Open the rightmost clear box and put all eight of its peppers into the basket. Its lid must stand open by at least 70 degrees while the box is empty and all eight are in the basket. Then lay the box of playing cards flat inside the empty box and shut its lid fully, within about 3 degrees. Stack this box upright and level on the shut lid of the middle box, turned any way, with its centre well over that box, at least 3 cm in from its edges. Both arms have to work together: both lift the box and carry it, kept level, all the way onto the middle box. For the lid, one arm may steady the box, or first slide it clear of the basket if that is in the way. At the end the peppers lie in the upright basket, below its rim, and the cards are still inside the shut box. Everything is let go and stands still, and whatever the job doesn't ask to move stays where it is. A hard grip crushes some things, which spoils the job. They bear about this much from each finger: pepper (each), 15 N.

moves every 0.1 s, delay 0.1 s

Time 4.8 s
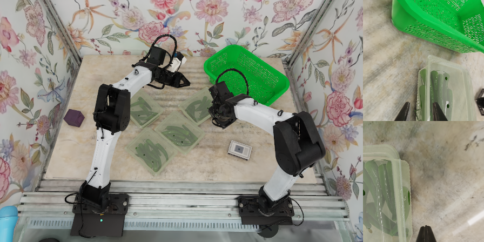C559 R541707375495592538558534426002 L509698415582556513551441437024

hold
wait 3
R498505504 L503505498
R497510508 L508511495
R496513512 L511516492
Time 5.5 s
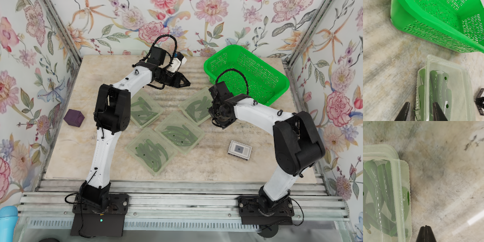C559 R541708375496593537558532425002 L510698415582556513551440438024

R495511514 L512519491
R495505515503500501500 L509515494
R495498514504500502500 L505510499503498501500
R495494512504500502500 L502510502503498501500
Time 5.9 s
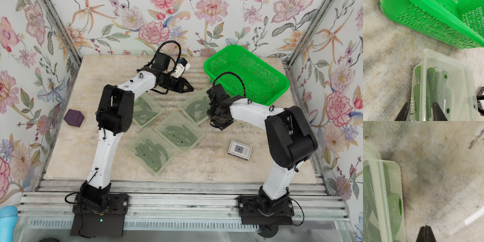C559 R540714376497594535559530425002 L514704411582556510549439438024

R496492510504500502500 L501510502503498501500
R497493509504500501500 L501508502503498501500
R497493508503500501500 L500511500502498502500
R498493508503500501500 L500513500501498502500
